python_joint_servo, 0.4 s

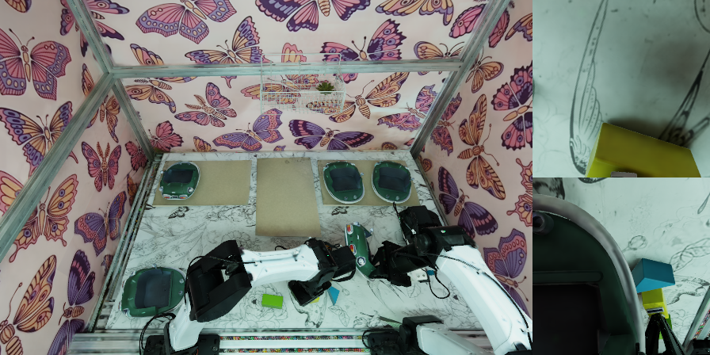R joints 5 60 48 -71 -26 104, 160 -217 134, 7 44 -89, -99 14 0, 20. L joints -69 117 85 -61 1 -99, 129 -40 43, -2 3 -100, 50 -86 -4, 11. Camera -116 61 883, 63 1 -77, -1 -100 -2
right.servo_j([0.083, 1.053, 0.834, -1.235, -0.449, 1.812])
right.gripper.move(0.020)
left.servo_j([-1.213, 2.034, 1.483, -1.067, 0.010, -1.731])
left.gripper.move(0.011)

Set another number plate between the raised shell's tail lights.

right.gripper.move(0.000)
left.servo_j([-1.186, 1.976, 1.606, -1.193, 0.038, -1.630])
left.gripper.move(0.000)
